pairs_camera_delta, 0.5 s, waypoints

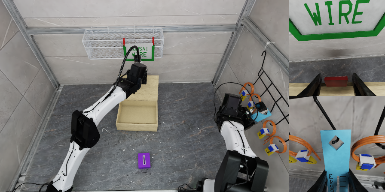R 495 106 763, 92 10 38, 15 81 -56, 38. L -35 -129 941, 5 -41 91, 100 5 -3, 56. Camera 885, -1 -65 -76

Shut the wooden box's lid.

R: position x=+2 y=+0 z=+1 rotation rx=+0.1 ry=-0.1 rz=+0.0 grip=-4 | L: position x=-1 y=-1 z=-2 rotation rx=+0.8 ry=-0.1 rz=-0.4 grip=-5
